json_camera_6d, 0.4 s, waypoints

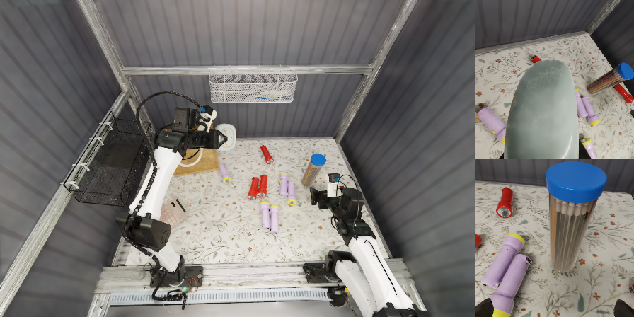R 362 129 829, -7 -42 91, 99 -11 3, 89. L -67 -77 760, 61 -8 79, 79 12 -60, 38. Camera 903, -1 -62 -78
{"right": {"position": [0.362, 0.129, 0.829], "rotation": [-0.086, -0.903, -0.422, 0.994, -0.109, 0.031], "gripper": 0.089}, "left": {"position": [-0.067, -0.077, 0.760], "rotation": [0.040, -0.990, -0.138, 0.789, 0.116, -0.604], "gripper": 0.038}}

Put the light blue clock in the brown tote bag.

{"right": {"position": [0.371, 0.093, 0.861], "rotation": [-0.007, -0.880, -0.475, 1.000, -0.003, -0.011], "gripper": 0.090}, "left": {"position": [-0.126, -0.121, 0.793], "rotation": [0.142, -0.962, -0.231, 0.883, 0.229, -0.409], "gripper": 0.000}}
